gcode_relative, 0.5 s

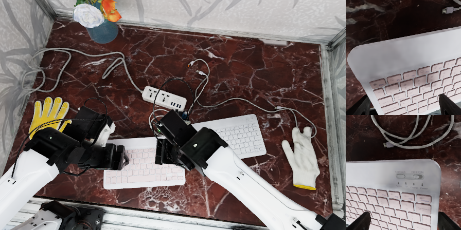R 220 9 108, -2 27 -96, 5 -96 -27, 80. L 184 184 99, -3 -31 -95, 7 -95 31, 80. Camera 141 2 777, 29 3 -96, 12 -99 0

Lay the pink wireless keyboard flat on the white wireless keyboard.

T1 G91 G1 X20.5 Y-60.4 Z-8.3 A-0.8 B0.9 C2.2 S80.0
T2 G91 G1 X24.8 Y-61.5 Z3.0 A-0.4 B-1.1 C1.8 S79.4
